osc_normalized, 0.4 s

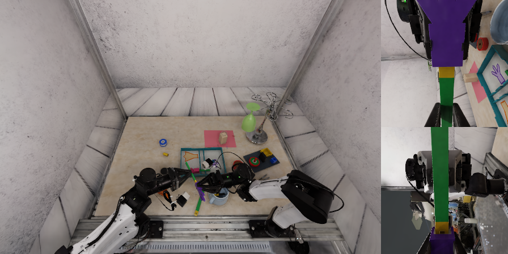R 121 36 223, -24 97 10, -4 9 -100, 23. L 176 83 226, 41 -91 -10, -4 10 -99, 12. Camera -144 76 886, 67 0 -74, 0 -100 0

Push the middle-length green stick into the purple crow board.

[0.091, 0.006, 0.004, 0.012, 0.021, -0.111, 1.00, -0.125, -0.059, -0.003, 0.002, 0.021, -0.120, 1.00]
